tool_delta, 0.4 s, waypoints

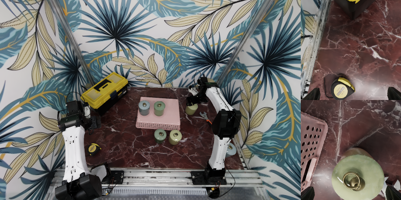R 337 761 568, -11 97 23, 95 3 30, 89. L -335 669 339, -14 90 42, 97 5 23, 88. Camera 880, 1 79 62, 100 -2 0

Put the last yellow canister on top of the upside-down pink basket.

R505510496497502498501 L498511503494502503501
